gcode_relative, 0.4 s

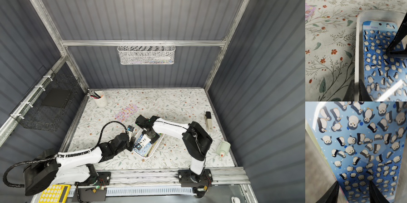R 218 -39 58, 10 5 -99, 69 71 10, 48. L 218 71 66, 61 -45 -65, -52 -85 10, 6. Camera -126 -47 876, 64 -1 -77, -2 -100 0

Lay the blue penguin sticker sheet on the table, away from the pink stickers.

T1 G91 G1 X-0.2 Y-0.9 Z2.2 A1.1 B0.3 C0.2 S48.2
T2 G91 G1 X2.0 Y1.7 Z0.2 A0.0 B0.0 C0.0 S0.0
